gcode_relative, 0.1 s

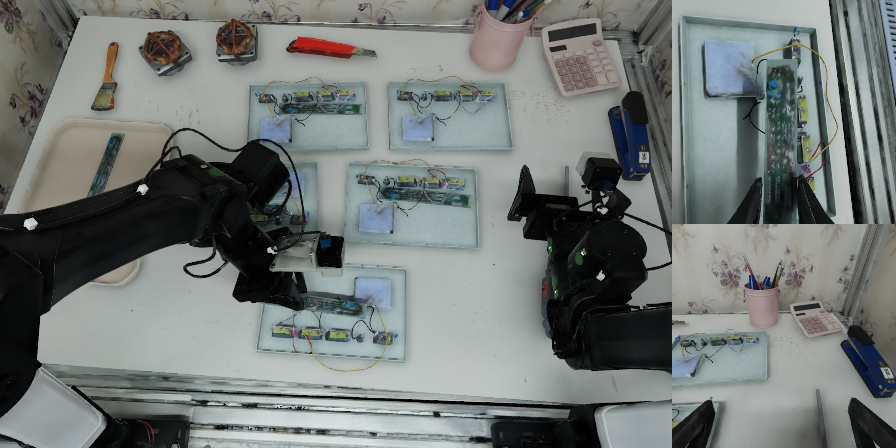R 351 -312 128, 98 -12 -14, -12 -99 2, 95. L 196 58 65, -31 -48 -82, -95 13 28, 23. Camera 5 -5 718, 42 1 -91, 0 -100 -1

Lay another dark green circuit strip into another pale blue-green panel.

T1 G91 G1 X0.0 Y0.0 Z0.0 A0.0 B0.0 C0.0 S95.4
T2 G91 G1 X-3.3 Y-1.9 Z-5.4 A0.2 B0.2 C0.0 S12.9
